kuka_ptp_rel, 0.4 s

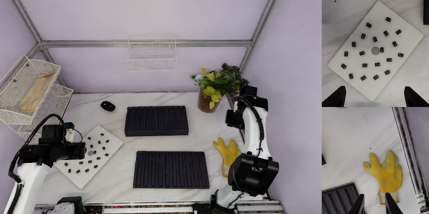R joints -19 92 94 -75 0 -1, 331 -410 212, 27 -9 -96, -30 -95 0, 28. L joints 2 55 59 -67 0 1, 221 312 190, 46 2 -89, 2 -100 -1, 75. Camera -121 -55 905, 63 -2 -77, -2 -100 0

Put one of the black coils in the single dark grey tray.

R: GRIP(26.7)
L: PTP_REL {A1 -13.74, A2 11.83, A3 -1.81, A4 11.95, A5 -11.86, A6 -25.81}
L: GRIP(34.0)
